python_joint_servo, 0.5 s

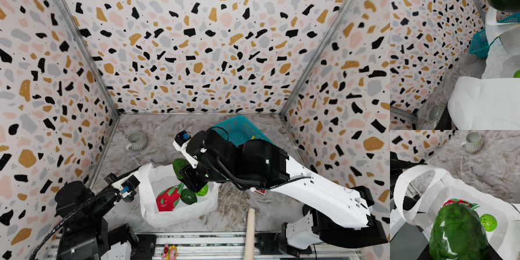R joints 70 96 115 -69 5 26, 156 80 344, 31 57 -76, 71 -67 -22, 48. L joints 24 19 39 -38 56 52, 184 235 302, 82 -54 -17, -53 -61 -59, 7. Camera -54 60 794, 64 -2 -77, -1 -100 1
right.servo_j([1.224, 1.670, 2.003, -1.200, 0.092, 0.449])
right.gripper.move(0.048)
left.servo_j([0.415, 0.339, 0.672, -0.658, 0.971, 0.905])
left.gripper.move(0.007)

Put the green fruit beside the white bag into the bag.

right.servo_j([1.320, 1.682, 1.943, -1.227, 0.146, 0.842])
right.gripper.move(0.038)
left.gripper.move(0.000)
